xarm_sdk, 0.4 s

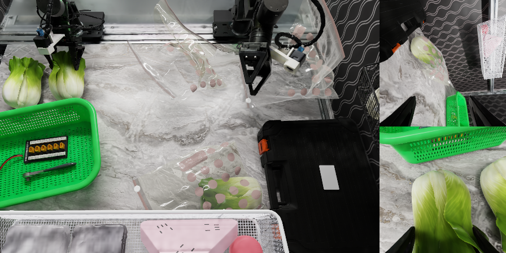R 194 -283 71, 75 -3 -66, -6 -100 -1, 70. L 340 276 185, 95 -22 -22, 12 -38 92, 73. Camera 677 113 716, -38 0 -92, 1 100 0
right.set_servo_cartesian([194.1, -282.5, 71.0, -179.0, -48.5, -4.0])
right.set_gripper_position(636)
left.set_servo_cartesian([339.9, 275.5, 184.7, 103.3, -19.7, 72.2])
left.set_gripper_position(669)

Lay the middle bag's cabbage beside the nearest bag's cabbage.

right.set_servo_cartesian([197.5, -290.8, 69.0, -181.0, -50.2, -5.1])
right.set_gripper_position(540)
left.set_servo_cartesian([340.0, 275.5, 184.3, 103.4, -19.7, 72.2])
left.set_gripper_position(677)
